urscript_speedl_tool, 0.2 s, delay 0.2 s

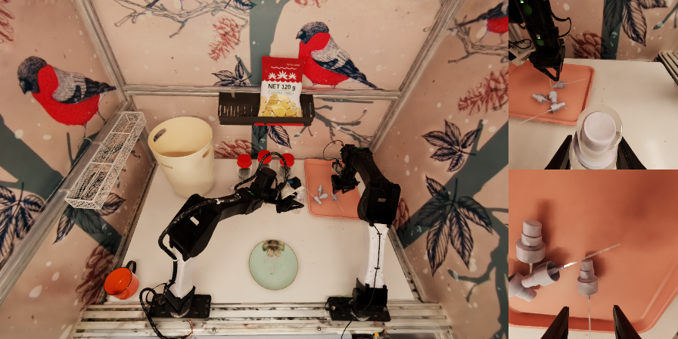R 418 849 614, 0 100 -2, 99 0 10, 40. L 194 736 484, 93 37 7, 7 1 -100, 35. Camera 916, 2 75 66, 100 -3 0

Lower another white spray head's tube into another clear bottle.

speedl(in_tool([-0.002, -0.001, -0.007, -0.01, 0.01, 0.00]), a=5) # right
rq_move(146) # right
speedl(in_tool([0.069, -0.002, -0.105, 0.21, -0.08, -0.13]), a=5) # left
rq_move(218) # left
